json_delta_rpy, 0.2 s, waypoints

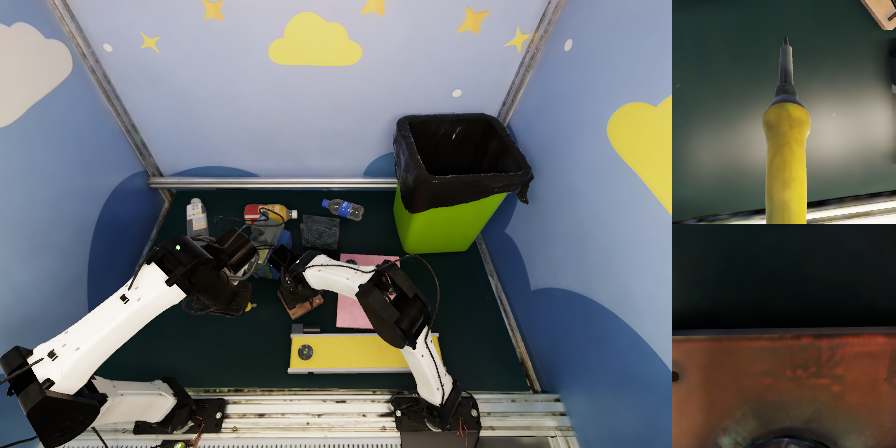R 304 38 25, 22 13 -97, 52 -86 0, 61. L 183 165 213, 14 -3 -99, -18 -98 0, 14. Camera -121 -53 879, 64 -2 -77, -1 -100 1

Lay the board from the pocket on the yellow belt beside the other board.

{"right": {"position": {"x": 1.1, "y": -0.5, "z": 0.5}, "rotation": {"roll": 0.1, "pitch": -0.1, "yaw": 0.3}, "grip": 0.32}, "left": {"position": {"x": 0.4, "y": 0.5, "z": 0.9}, "rotation": {"roll": 0.1, "pitch": 0.0, "yaw": 0.0}, "grip": 0.00}}
